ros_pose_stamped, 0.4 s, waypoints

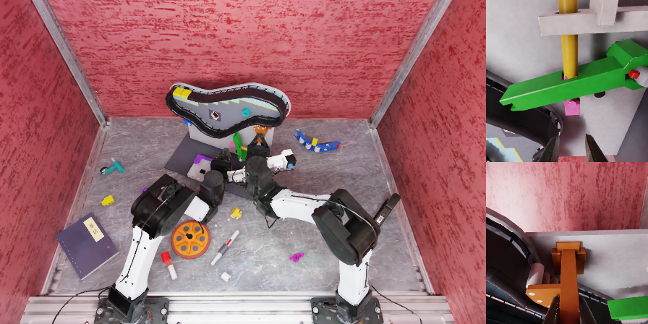R 464 -57 231, 99 -11 -1, -1 1 -100, 14. L 493 51 110, 98 -20 -1, -1 1 -100, 25. Camera -132 21 962, 57 -3 -82, -1 -100 3
right_pose: {position: {x: 0.4638, y: -0.0571, z: 0.2306}, orientation: {x: -0.472, y: 0.530, z: -0.523, w: 0.472}}
right_gripper: {position: 0.0137}
left_pose: {position: {x: 0.4926, y: 0.0514, z: 0.1099}, orientation: {x: -0.447, y: 0.552, z: -0.543, w: 0.448}}
left_gripper: {position: 0.0249}

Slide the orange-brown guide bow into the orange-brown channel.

right_pose: {position: {x: 0.4625, y: -0.0492, z: 0.2306}, orientation: {x: -0.474, y: 0.528, z: -0.521, w: 0.474}}
right_gripper: {position: 0.0000}
left_pose: {position: {x: 0.4926, y: 0.0515, z: 0.1099}, orientation: {x: -0.447, y: 0.551, z: -0.543, w: 0.449}}
left_gripper: {position: 0.0245}
